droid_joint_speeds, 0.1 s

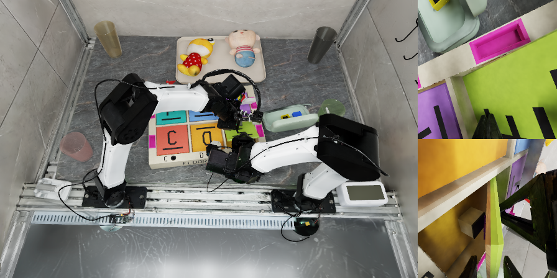R joints 77 88 35 -29 61 -18, 197 -115 75, 86 -15 -49, 50 9 86, 27. L joints -53 117 80 -24 11 51, 270 -102 54, 12 -49 -86, -94 21 -25, 0. Camera -197 -1 840, 45 1 -89, 2 -100 1

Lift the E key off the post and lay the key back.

[-0.01, -0.01, -0.01, 0.00, 0.00, -0.01, 0.70, 0.00, 0.00, 0.00, -0.01, 0.00, 0.00, 1.00]
